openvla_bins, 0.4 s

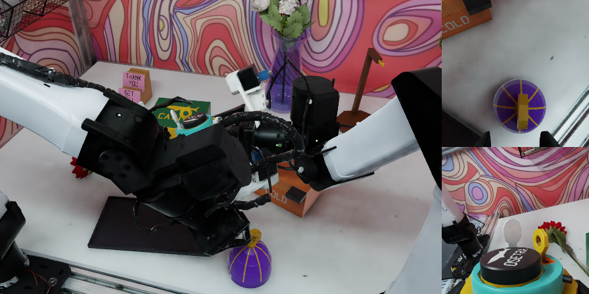R -29 -23 619, -98 -7 18, 19 -39 90, 80. L 24 125 560, 51 45 73, 48 56 -68, 35. Camera 566, 0 -77 -64

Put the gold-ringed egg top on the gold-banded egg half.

128 128 128 128 128 128 110 135 134 136 129 128 128 101
